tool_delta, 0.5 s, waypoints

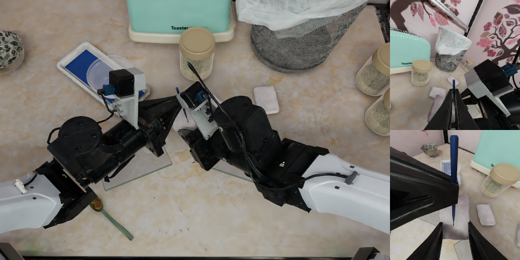R 10 572 281, -57 58 58, 71 0 70, 44. L -21 505 295, 74 3 67, 63 -37 -68, 2. Camera 695, 2 90 43, 100 -3 0

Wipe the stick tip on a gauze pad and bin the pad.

R500500500500500500489 L499500501499501500498
